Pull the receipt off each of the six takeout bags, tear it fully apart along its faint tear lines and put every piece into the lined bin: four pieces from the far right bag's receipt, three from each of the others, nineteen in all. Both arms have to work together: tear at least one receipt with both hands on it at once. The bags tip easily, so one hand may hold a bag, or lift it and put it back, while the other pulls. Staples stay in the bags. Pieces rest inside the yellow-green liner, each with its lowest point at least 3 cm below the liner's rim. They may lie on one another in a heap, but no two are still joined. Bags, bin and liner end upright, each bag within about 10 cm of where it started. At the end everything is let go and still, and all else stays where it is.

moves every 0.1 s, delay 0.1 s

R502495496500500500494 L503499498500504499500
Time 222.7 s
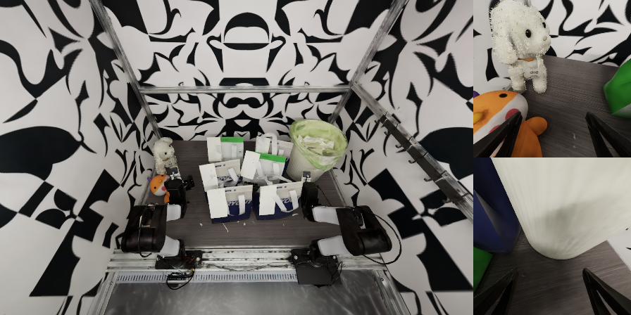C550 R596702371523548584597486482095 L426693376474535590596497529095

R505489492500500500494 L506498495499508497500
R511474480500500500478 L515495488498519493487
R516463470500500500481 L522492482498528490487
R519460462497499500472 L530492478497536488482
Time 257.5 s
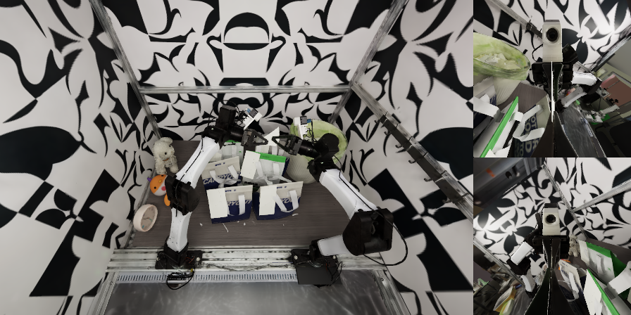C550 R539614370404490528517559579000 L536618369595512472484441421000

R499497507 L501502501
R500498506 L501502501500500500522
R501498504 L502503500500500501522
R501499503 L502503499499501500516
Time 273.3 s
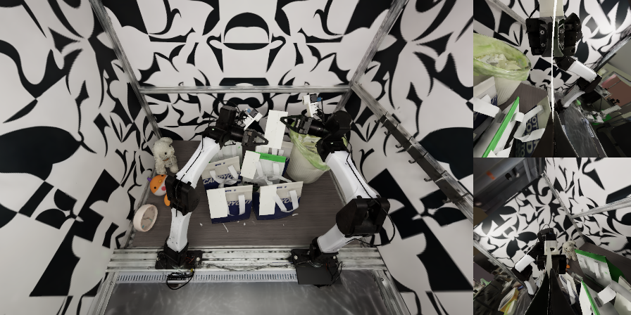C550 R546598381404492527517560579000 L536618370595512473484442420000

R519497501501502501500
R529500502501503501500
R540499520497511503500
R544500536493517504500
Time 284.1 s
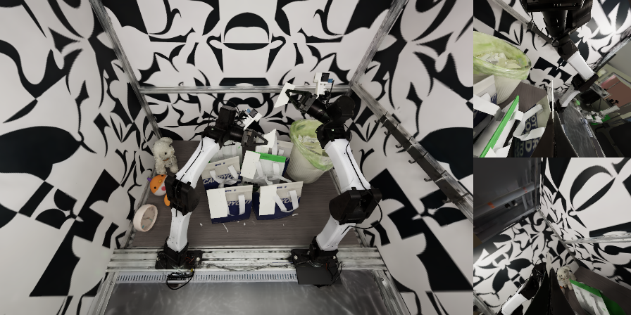C550 R554583402420480557532566568000 L536619369595512473485440421000

R569558529470535489500
R572559514471534486500
R572558495471532482500
R571558482471529480500
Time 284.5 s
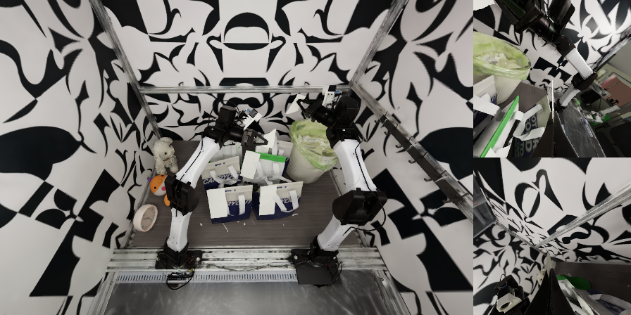C550 R575602413444510583557577529000 L536619369595512473485441421000

R566561472470525479500
R563565467469522479500
R552567476472517481500
R543568486475512484500
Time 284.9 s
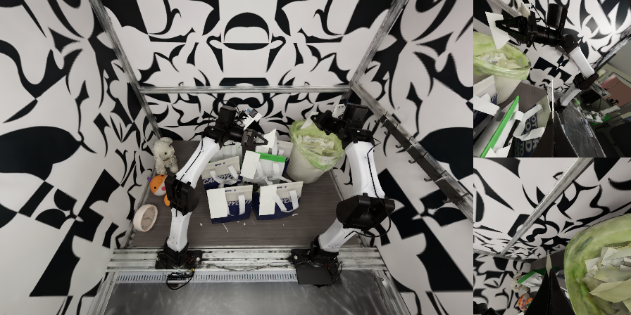C550 R595621407471544585573567490000 L536619369595512473485441421000

R534568496478508486500
R531575505478506488500
R525569506481504491500
R520556503485503494500
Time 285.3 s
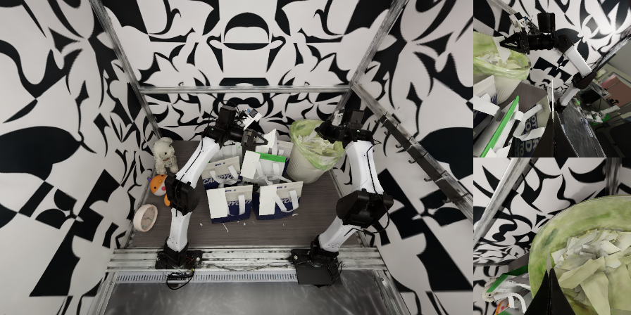C550 R603639408483563576579554473000 L536619369595512473485441421000

R513532498491501496500
R508514497496501497500
R505508497
R504507498
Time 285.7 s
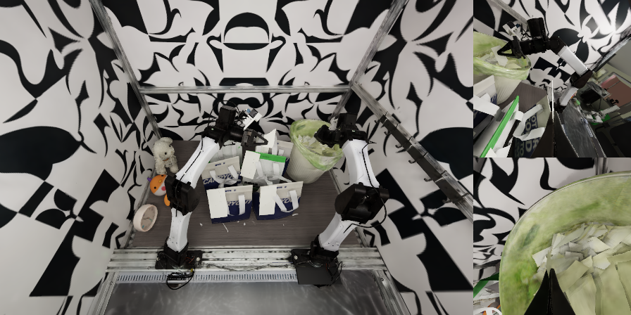C550 R605646408487568572581550468000 L536619369595512473485441421000

R503507498
R502507498
R502507498
R502505498
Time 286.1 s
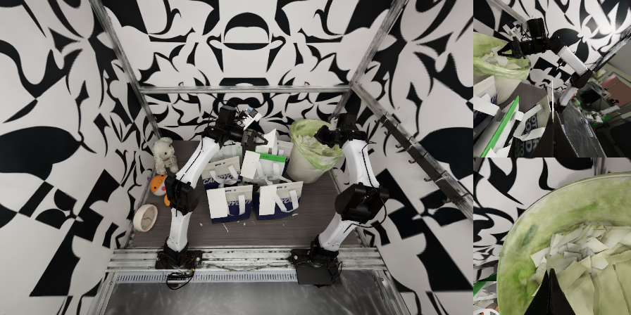C550 R606646408487569572581549468000 L536618369595512473485441421000

R501502499
hold
hold
hold
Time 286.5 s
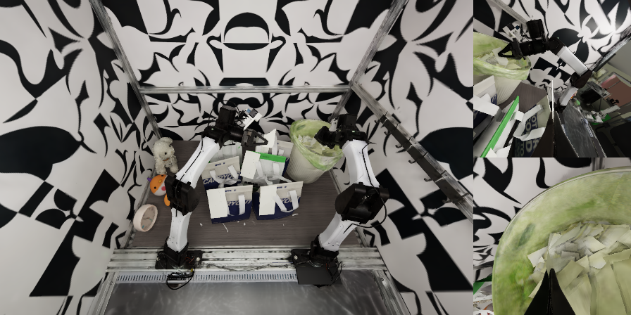C550 R607648408488569571581548467000 L536618369595512473485441421000

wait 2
R499499500501500501532
R500499500501500500532
R500498500501500500521
R500495501
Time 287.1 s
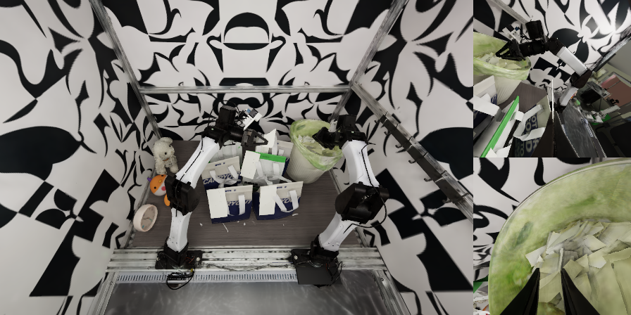C550 R606649408487570570581548466031 L536618369595512473485441421000

R500494501
R500494501
R499493500502499501500
R497491499503499501500
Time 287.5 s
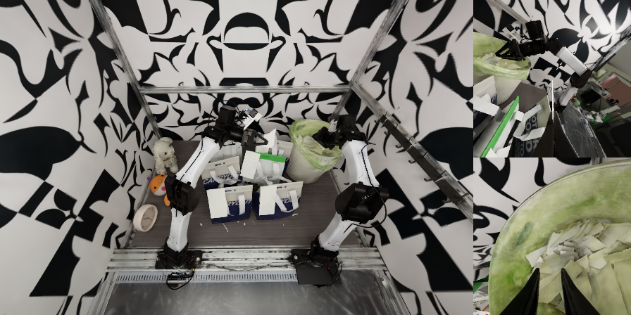C550 R607649408487570570581548467031 L536618369595512473485441421000

R487476493509497504500
R478462488515496507500
R461446484523491512500
R450433486529487515500
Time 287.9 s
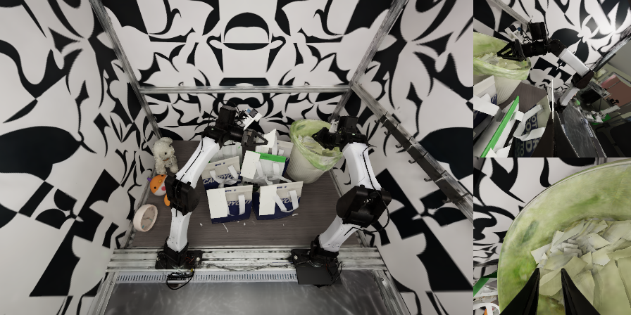C550 R604645405484565574580553471031 L536618369595512473485441421000

R439436492531481518500
R431445498530475519500
R430455497527471518500
R431460492525470517500
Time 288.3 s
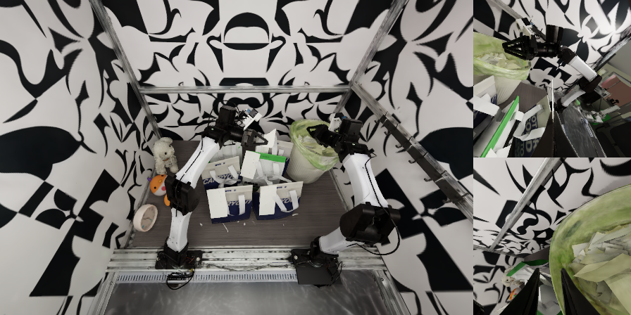C550 R588629401462538584572569502031 L536618369595512473485441421000

R431459478525467515500
R430455465526465514500
R432455451527462511500
R435459442527461509500
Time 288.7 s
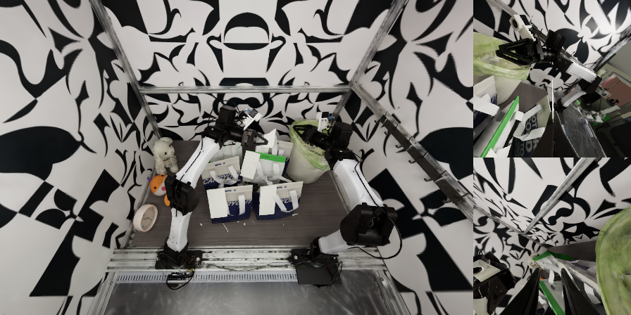C550 R568623397433514573555575536031 L536618369595512473485441421000

R442468434525462506500
R448477430523462504500
R461483440519470502500
R472487452515476501500
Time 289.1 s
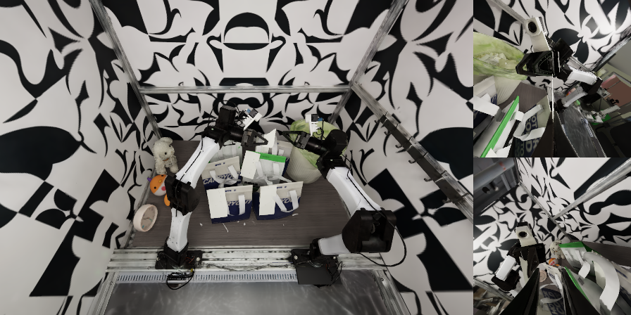C550 R551616379411495545531567568031 L536618369595512473485441421000

R484490469510486500500
R491493482506492500500
R495496490502496500500
R496498494
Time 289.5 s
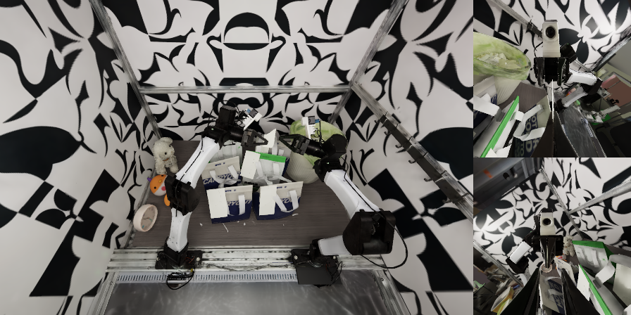C550 R547614371405491530520557579031 L536618369595512473485441421000

R496500496
R497500496
R497500497
R498501498
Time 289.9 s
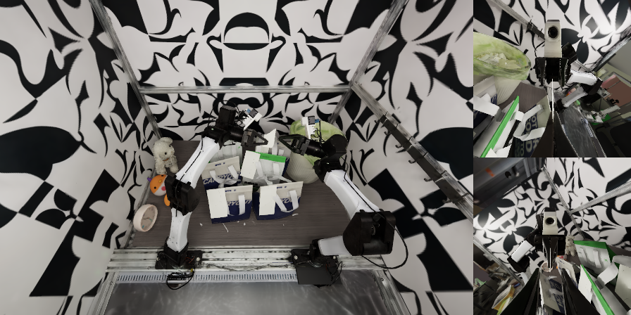C550 R546613370405491529518558580031 L536618370595512473485441421000

hold
R500502501
R500502502
R500501502
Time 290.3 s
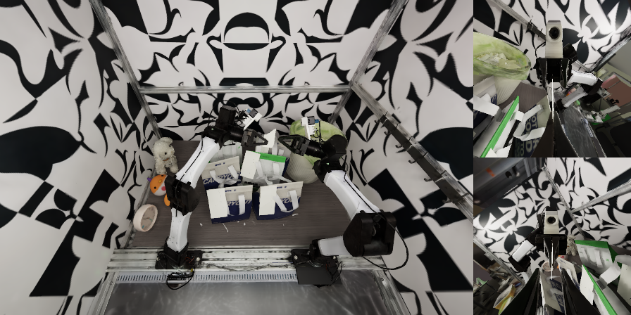C550 R546613369405491528518558579031 L536618370595512473485441421000

hold
hold
hold
hold
hold
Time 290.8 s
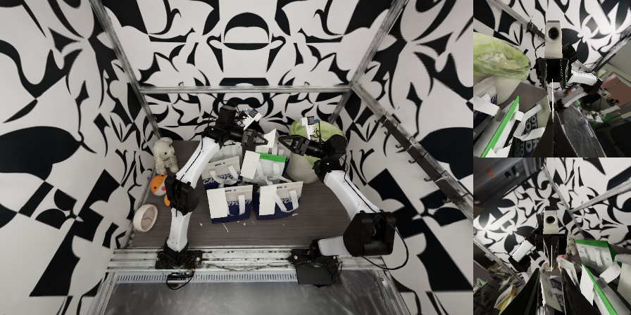C550 R546614369405491528518559579031 L536618370595512473485441421000

R497500502
R494500503
R487499505
R482498508
R481496511
R483496513502502500500
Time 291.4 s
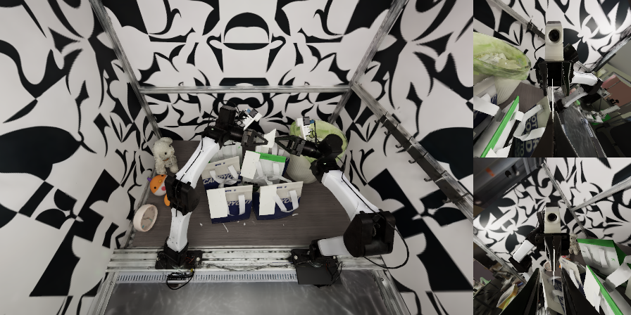C550 R541614369404491527516560578031 L536618370595512473485441421000

R490498513502503500500
R495499511501503500500
R499498509502503500469
R500497507502502500469
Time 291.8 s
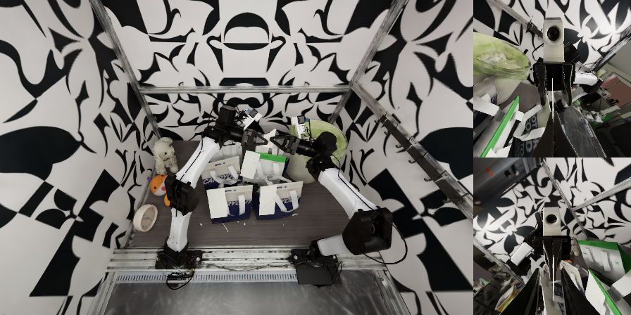C550 R537614370404491528517560578014 L536618370595512473485441421000

R500497506502502500487
R500496506
R500496506
R500497505
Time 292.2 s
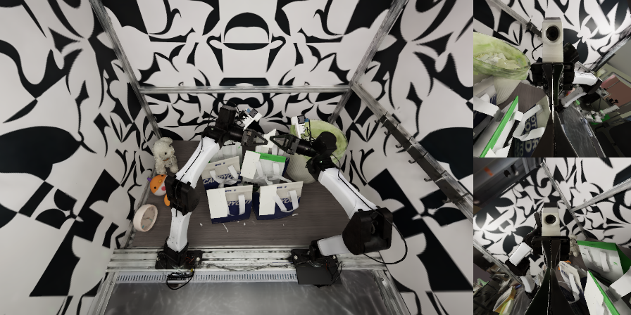C550 R537614371404492528517559579000 L536618370595512472484441421000

R501497504 L501501500500500500522
R502497504 L502501500500500500522
R501499503 L502501499500500500516
hold
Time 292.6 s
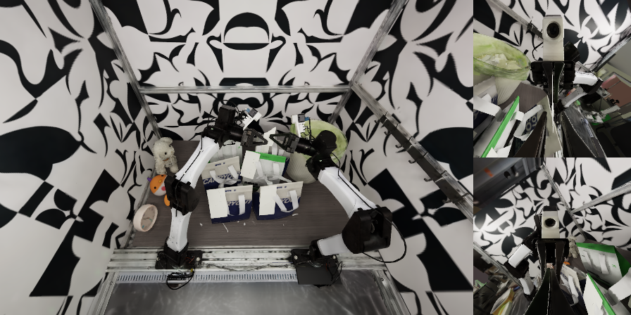C550 R537612372405491530519558579000 L536618370596512473485441420022

R500503499
R500503499
R505502497
R510501496
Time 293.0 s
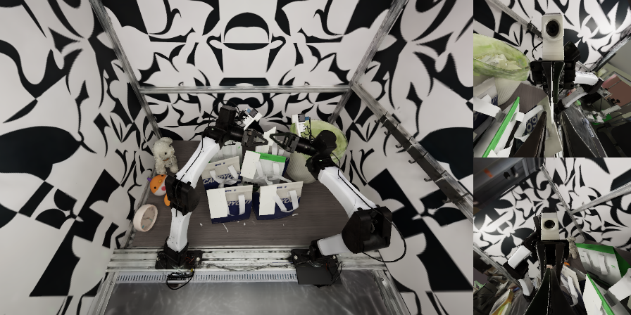C550 R537612372405491530519559579000 L536619370596512473484441420022

R522499503497503500500
R533497511495508500500 L499498499
R541497528491517500500 L499498499
R544496542487524499500 L499498499
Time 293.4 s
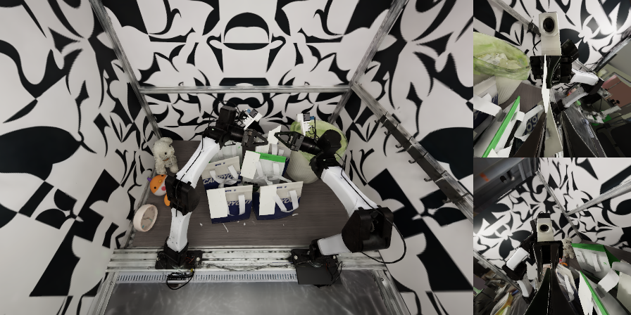C550 R544613376407492535523561575000 L536619370596512474486441421022

R553501553483532497500 L488494496501500500500
R556510557481535495500 L478492496501497500500
R560526553477536492500 L452488493502491501500
R565536548474536490500 L428482490504485502500
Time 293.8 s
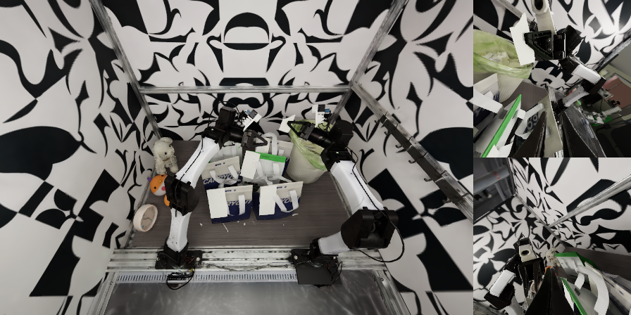C550 R561609393424501565547571553000 L533621370596514476489438422023

R569542535473535488500 L413477482507480503500
R572543524472534486500 L412479475509479504500
R571546511472531484500 L419495464507479505500
R569548503471529483500 L425509461505479507500
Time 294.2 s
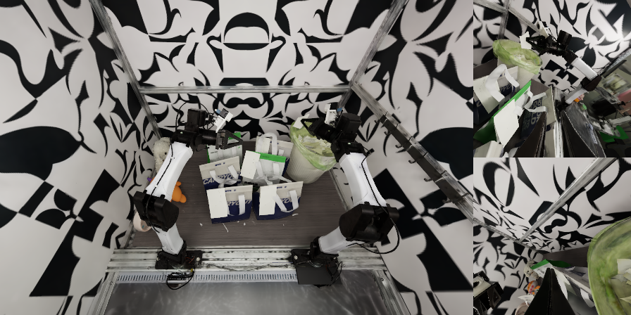C550 R580617403449523583565574519000 L507614365599516496506443418023

R559559501472522483500 L431525455502479508500
R550567503472517484500 L436530450502478509500
R540574506474511486500 L446541443501479510500
R533575508476507487500 L454547439501479510500
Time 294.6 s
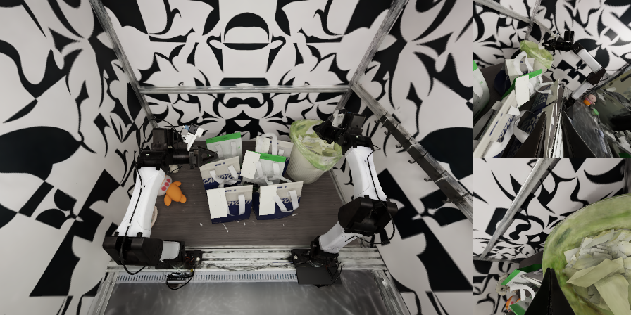C550 R598632406475551583576563484000 L483620350595521521529447421023

R525557505483504490500 L464557438500480510500
R518537503489502491500 L471565440499480510500
R511514500495500494500 L481572446498482510500
R506502499499499496500 L487574451497484509500
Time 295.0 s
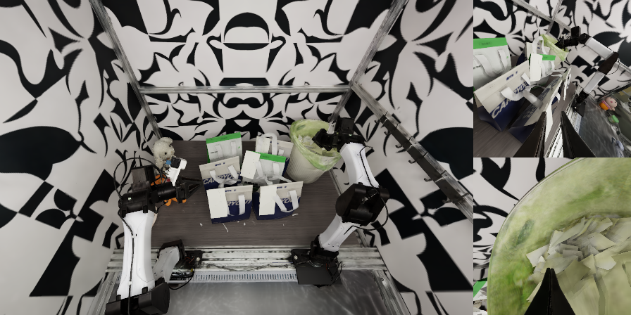C550 R605652408486569571580551467000 L470639328584529546555453431023

R503497500 L494572462497493507500
R502498500 L497569473496500505500
R501498500 L502566482497512503500
R501497500 L505561486499519502500
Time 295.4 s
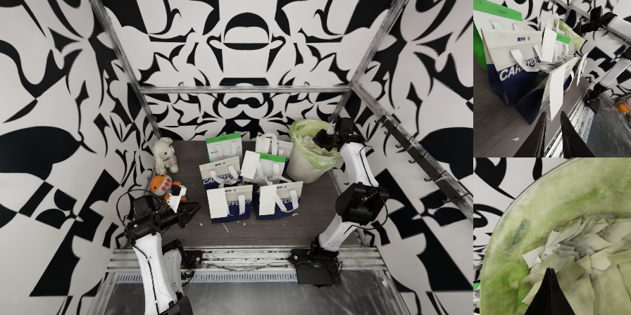C550 R606652408487569571580549467000 L467663319578536551563454437023

R501498500 L505546490501520501500
R500498500 L504532492505516502500
L503514493507510503500
L503505493505506502500
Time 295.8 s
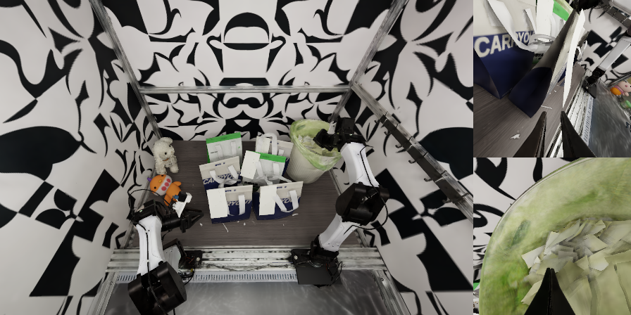C550 R606652408487569571581549467000 L468677318585537537551454428023

L503500494502503501500
L503499494
L503499494
L502500495497501498500
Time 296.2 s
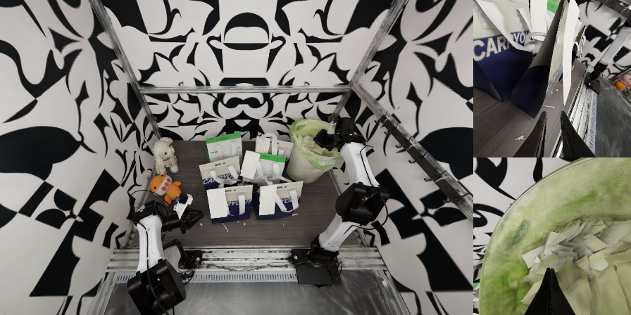C550 R606652408487569571581549467000 L468677318585537537551459424023

L502500495497501498500
L502500496497501498500
L501500497497500498500
hold
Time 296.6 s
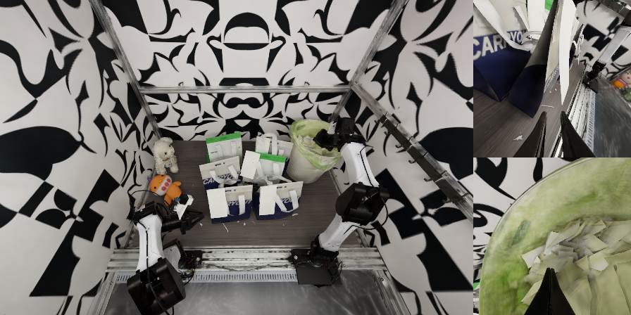C550 R606652408487569571581549468000 L468676317586537535549458424023

hold
hold
hold
hold
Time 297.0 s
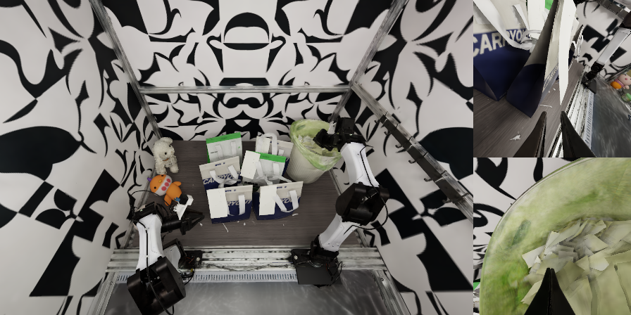C550 R606652408487569571581549468000 L468677317586537535549456425023

R500499500500500500532 L504501502499506496500
R500499500500500500532 L508502503499512492500
R500500500500500500521 L512502503499513491500
L514498504502511491500
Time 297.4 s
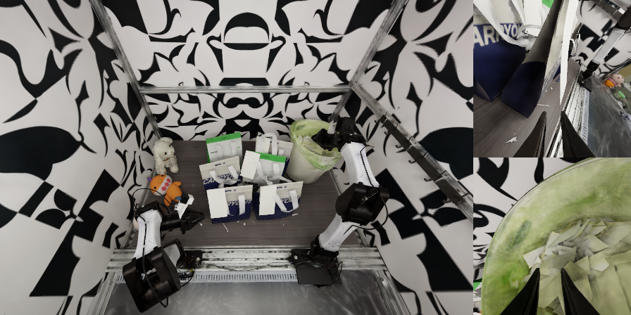C550 R606651408487569571581549468031 L469678317590534527542449425023

R499500499 L513494504507506494500
R498499499501500501500 L512494506507503495500
R492486496505499503500 L511496507504502494500
R486473492509498505500 L511496507503502494500
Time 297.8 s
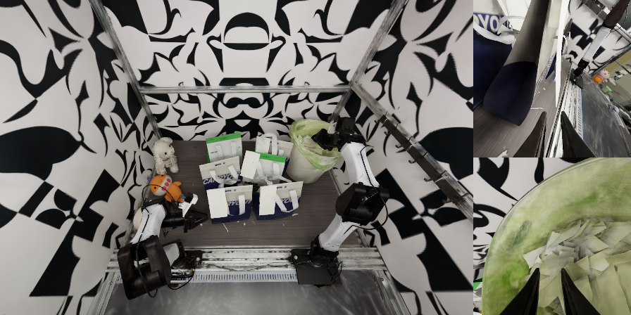C550 R606651408486569571581549468031 L474679316594530517531448421023

R478457487515497507500 L514496507502504492500
R473441482519496509500 L517496507502506491500
R476443483519496508500 L516495506502505491500
R478453488516496507500 L513493505502503492500
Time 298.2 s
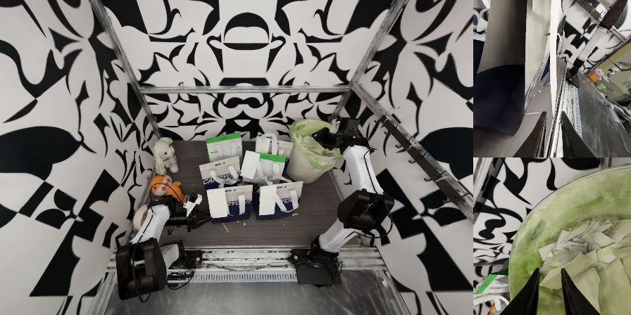C550 R602641404481560578578557475031 L478680316596526510523446419023

R484476494510497505500 L508492506502501493500
R490492498504498503500 L505490506503500494500
R493500499 L502491506502500495500
R495499499 L502492504502500496500
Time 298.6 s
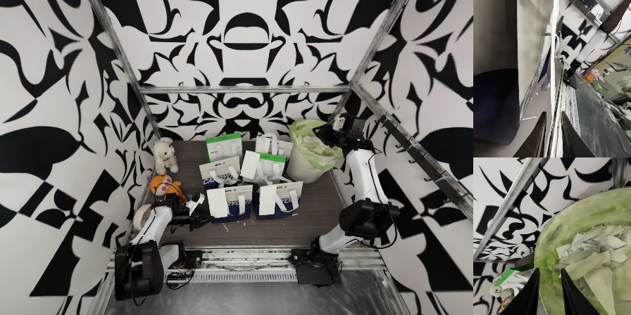C550 R599632402477551583576562483031 L480680316597523508520445419023

R495499499 L502492504503500496500
R495499499 L502491503504500496500
R496498499 L502492503504500497500
R498497498 L501494503503500498500
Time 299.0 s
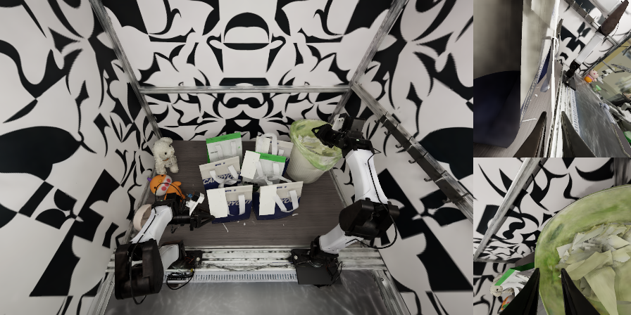C550 R598633402476551583576563483031 L481679316597521508519445419023

R499495498 L500496502
R500496498 L500498502
R500497499 L500499502
hold
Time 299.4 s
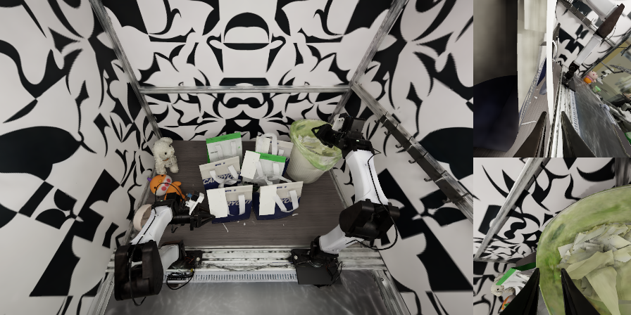C550 R597632402476549584576563485031 L481678317598519508518446418023

hold
hold
hold
hold
